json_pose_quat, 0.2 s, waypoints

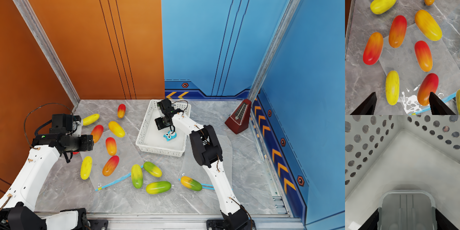R 538 -13 35, 49 25 -83, 44 -90 -1, 69. L 298 334 185, 50 5 -86, 10 -100 0, 76. Camera -136 -58 890, 65 -1 -76, 0 -100 1
{"right": {"position": [0.538, -0.013, 0.035], "rotation": [0.068, -0.933, -0.215, -0.280], "gripper": 0.069}, "left": {"position": [0.298, 0.334, 0.185], "rotation": [0.013, -0.964, -0.048, -0.261], "gripper": 0.076}}

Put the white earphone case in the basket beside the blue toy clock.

{"right": {"position": [0.543, -0.015, 0.026], "rotation": [0.061, -0.932, -0.212, -0.288], "gripper": 0.090}}
